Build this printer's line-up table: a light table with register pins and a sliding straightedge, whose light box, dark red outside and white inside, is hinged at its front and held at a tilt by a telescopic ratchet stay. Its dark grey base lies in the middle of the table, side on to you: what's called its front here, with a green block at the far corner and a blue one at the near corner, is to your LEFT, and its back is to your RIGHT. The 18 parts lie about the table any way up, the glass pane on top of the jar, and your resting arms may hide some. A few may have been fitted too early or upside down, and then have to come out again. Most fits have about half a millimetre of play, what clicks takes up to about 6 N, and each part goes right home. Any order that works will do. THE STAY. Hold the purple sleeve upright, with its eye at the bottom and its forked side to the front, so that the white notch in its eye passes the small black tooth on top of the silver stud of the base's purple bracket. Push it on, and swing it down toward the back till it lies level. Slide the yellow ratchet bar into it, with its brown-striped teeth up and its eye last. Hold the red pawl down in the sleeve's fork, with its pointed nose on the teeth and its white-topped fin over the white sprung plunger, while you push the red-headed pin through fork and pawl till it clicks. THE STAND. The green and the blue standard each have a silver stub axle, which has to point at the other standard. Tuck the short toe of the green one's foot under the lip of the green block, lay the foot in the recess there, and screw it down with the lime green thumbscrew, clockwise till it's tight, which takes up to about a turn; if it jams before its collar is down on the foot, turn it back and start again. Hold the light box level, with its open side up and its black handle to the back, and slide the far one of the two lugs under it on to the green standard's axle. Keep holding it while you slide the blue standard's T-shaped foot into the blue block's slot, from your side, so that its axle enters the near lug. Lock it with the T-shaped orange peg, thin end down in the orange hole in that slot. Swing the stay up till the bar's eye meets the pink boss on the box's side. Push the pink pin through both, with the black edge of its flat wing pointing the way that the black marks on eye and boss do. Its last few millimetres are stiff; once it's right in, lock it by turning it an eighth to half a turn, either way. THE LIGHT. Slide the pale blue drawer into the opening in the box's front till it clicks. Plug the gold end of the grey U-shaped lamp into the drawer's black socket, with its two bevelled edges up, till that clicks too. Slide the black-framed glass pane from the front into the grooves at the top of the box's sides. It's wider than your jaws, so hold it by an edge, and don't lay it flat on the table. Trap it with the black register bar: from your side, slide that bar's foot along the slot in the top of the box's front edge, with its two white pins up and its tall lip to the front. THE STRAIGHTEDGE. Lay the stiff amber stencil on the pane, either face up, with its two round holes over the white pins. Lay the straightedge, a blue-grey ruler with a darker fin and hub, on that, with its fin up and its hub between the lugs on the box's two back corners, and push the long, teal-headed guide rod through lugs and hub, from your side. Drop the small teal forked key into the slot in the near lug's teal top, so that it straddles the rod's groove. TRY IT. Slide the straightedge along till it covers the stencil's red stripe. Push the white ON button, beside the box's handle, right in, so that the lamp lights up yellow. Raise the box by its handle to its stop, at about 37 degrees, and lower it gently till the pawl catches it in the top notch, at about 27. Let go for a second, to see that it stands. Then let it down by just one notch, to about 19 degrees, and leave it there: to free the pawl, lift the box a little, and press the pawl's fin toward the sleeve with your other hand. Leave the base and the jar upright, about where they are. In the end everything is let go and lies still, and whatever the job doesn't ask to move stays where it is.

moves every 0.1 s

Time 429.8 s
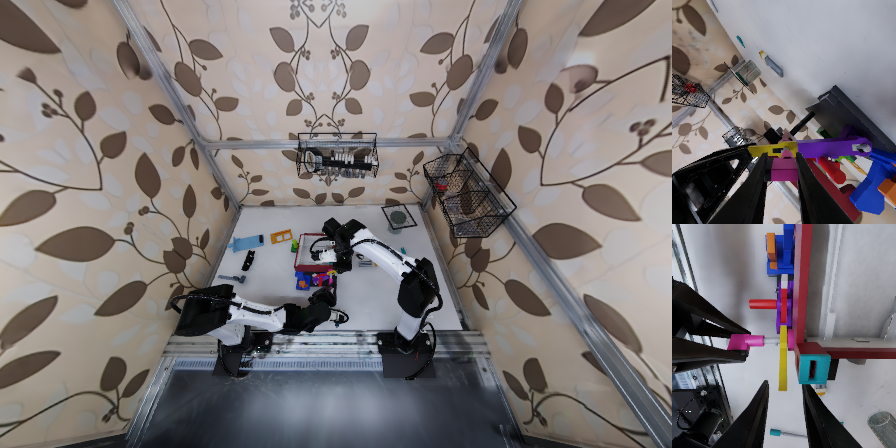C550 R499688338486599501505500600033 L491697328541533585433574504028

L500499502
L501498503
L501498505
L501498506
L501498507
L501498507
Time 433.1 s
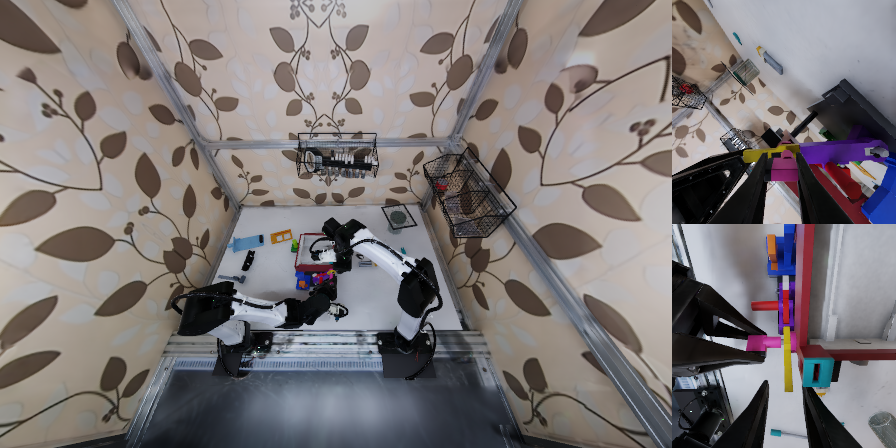C550 R499688338485599501505500600034 L492697333541534585432574503028

L496495508502496498490
L496496507502496499490
L496497505502497499490
L496497504502497499490
L496497504502497500490
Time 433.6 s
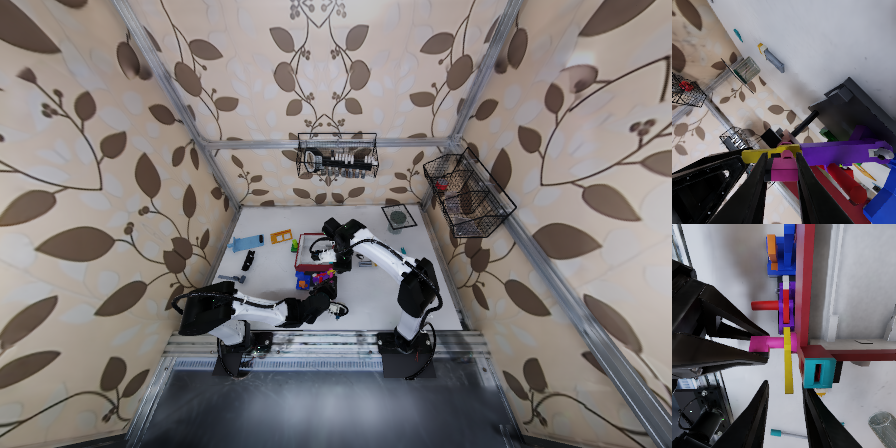C550 R499688338485599501505500600034 L492696334541533585433574503028

L496497504502497500490
L496498504502497500490
L496498503502497505490
L496499503502497511490
L497500503502498518490
L497500502502498523490
L497501502502498525490
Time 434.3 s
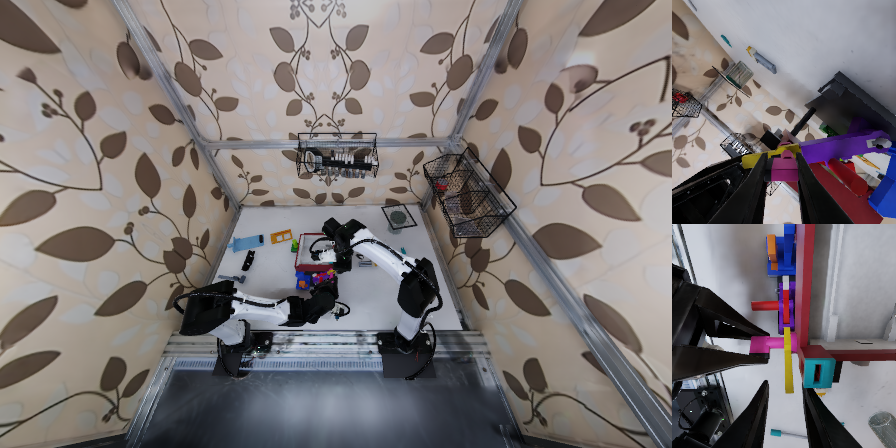C550 R499688338485599501505500600034 L492697334535538585423564503028

L497501502502498527490
L497501502502499527490
L496500502502499527490
L496500502502499527490
L496500502502499527490
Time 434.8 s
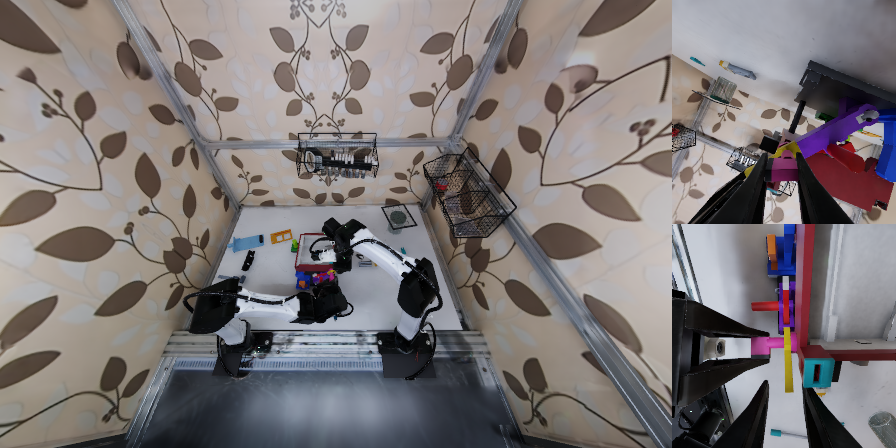C550 R499688338485599501505500600034 L492698334521546586407536503028

L496500502502499527490
L496500502502500527490
L496500502502500527490
L496500502502500527490
L495500502503500528490
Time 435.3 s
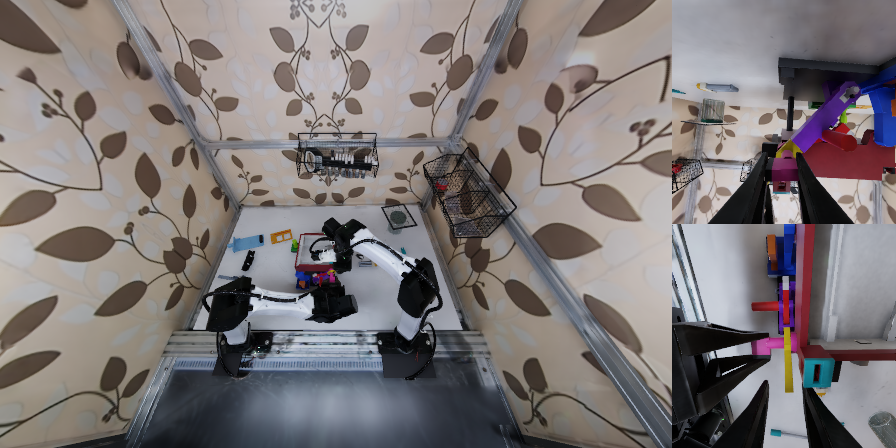C550 R499688338485599501505500600034 L492698334505549587400505503028

L495500502503500527490
L495500502502500528490
L495500502502500528490
L494499502502500527490
L494499502503500524490
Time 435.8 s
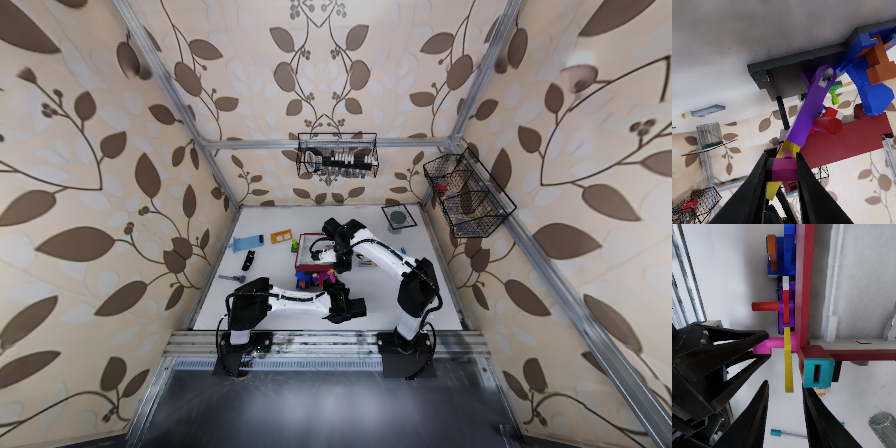C550 R499688338485599501505500600034 L491699334490548587404474503028

L495499502503500517490
L495499502503500511490
L496499502502500507490
L496499502502500506490
L496499502502500506490
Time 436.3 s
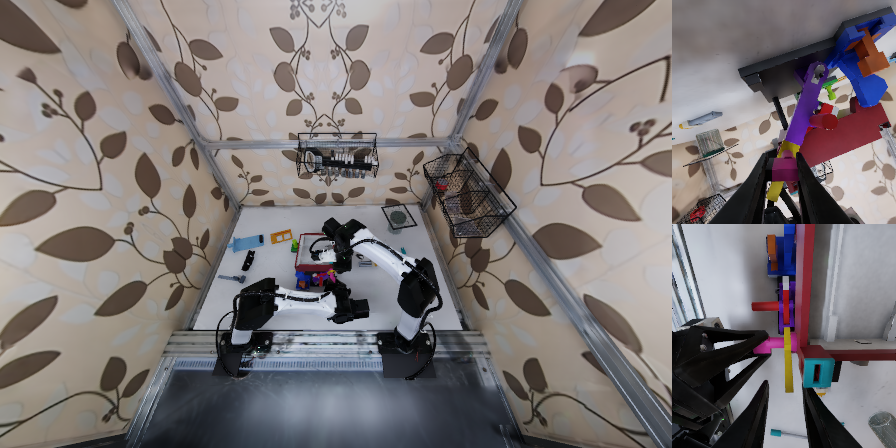C550 R499688338485599501505500600034 L491699334486547587406467503028

L496499502502500506490
L496499502502500506490
L496499502502500505490
L496499502502500505490
L496499502503500505490
L498500500501500503528
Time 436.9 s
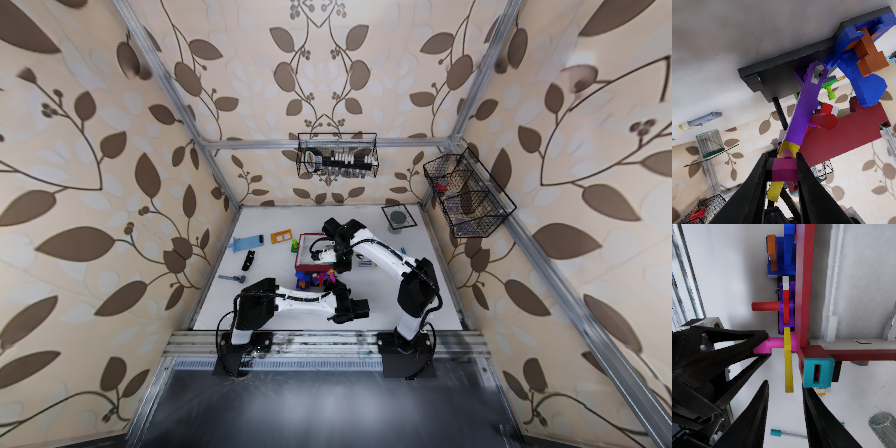C550 R499688338485599501505500600034 L491698335486547587406466503029

L500500499499500500528
L500501498499500500523
L497508489495502504500
R502488500 L496509482493503507500
R504476499 L495509478492503508500
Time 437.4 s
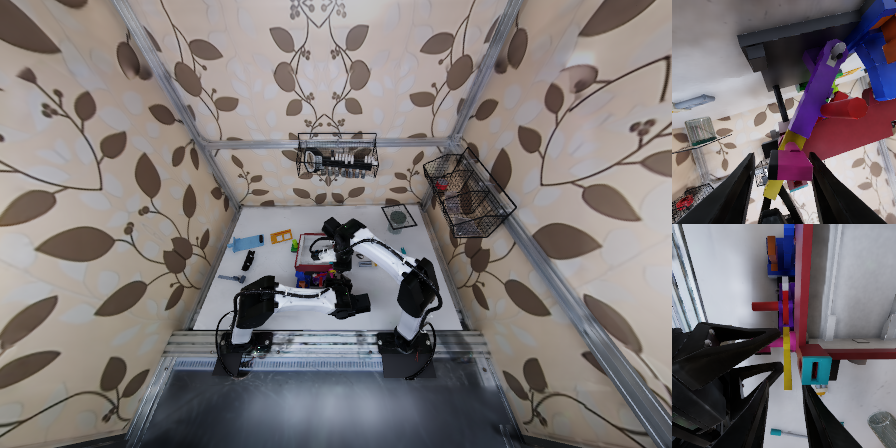C550 R498686338485599501505500600034 L493695339487542590403474498054

R513456498497502502500 L495508475492503508500
R523444495494504503500 L494508472491503509500
R534435492501505512500 L492508470491503510500
R542432490508506520500 L491507469491503511500
R545429485520504527500 L490506470489501509500
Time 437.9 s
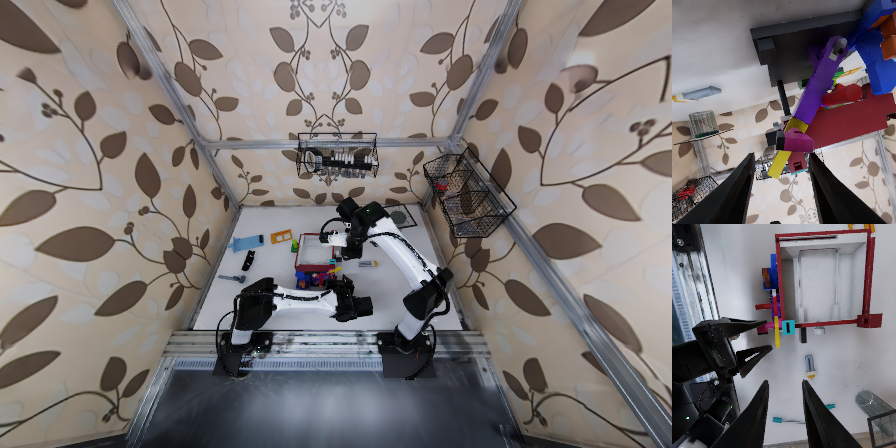C550 R507663340470595510513494599034 L495692336489541590403477498054

R542423485530503532500 L489504471487500507500
R535435489538501530500 L488503475485497503500
R526447499542499527500 L486503477482496501500
R525460506534500518500 L485497478479493495500
R528463510525501512500 L483492480477491490500
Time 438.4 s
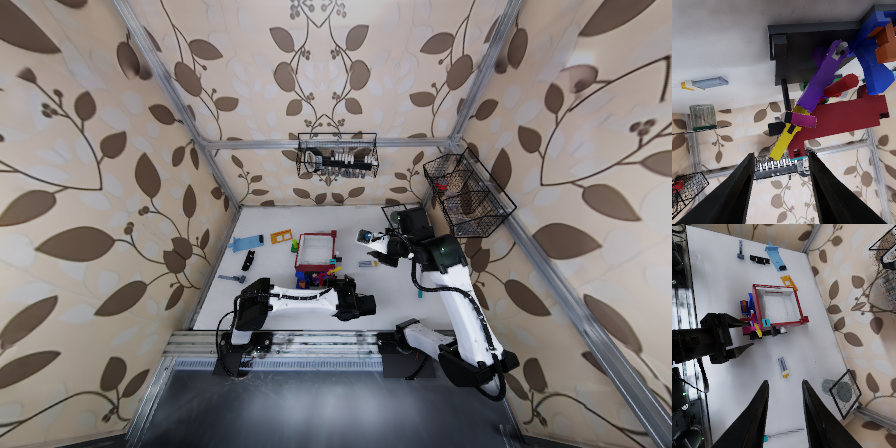C550 R524641333445568549528460587034 L497688334489548587401488494054

R531476509506502508500 L481480483473487481500
R533491502490502505500 L479471485469484474500
R533514495480502508500 L473470486468479469500
R532534487476503511500 L467476486468477467500
R532554482478505516500 L454492487471472469500
